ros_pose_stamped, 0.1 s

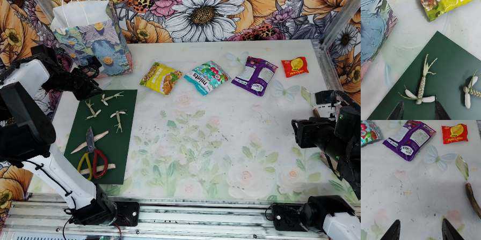R 251 -287 146, 76 6 -65, 9 -100 2, 46. L 424 393 93, 38 -40 -83, -79 -61 -7, 35. Camera -20 30 702, 45 7 -89, 3 -100 -6
right_pose: {position: {x: 0.2510, y: -0.2875, z: 0.1461}, orientation: {x: -0.907, y: -0.046, z: -0.418, w: 0.010}}
right_gripper: {position: 0.0462}
left_pose: {position: {x: 0.4236, y: 0.3927, z: 0.0929}, orientation: {x: 0.854, y: -0.433, z: 0.271, w: 0.095}}
left_gripper: {position: 0.0347}

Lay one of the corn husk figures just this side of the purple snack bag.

right_pose: {position: {x: 0.2437, y: -0.2826, z: 0.1528}, orientation: {x: -0.909, y: -0.056, z: -0.412, w: 0.020}}
right_gripper: {position: 0.0457}
left_pose: {position: {x: 0.4152, y: 0.3816, z: 0.0853}, orientation: {x: 0.813, y: -0.483, z: 0.283, w: 0.163}}
left_gripper: {position: 0.0344}
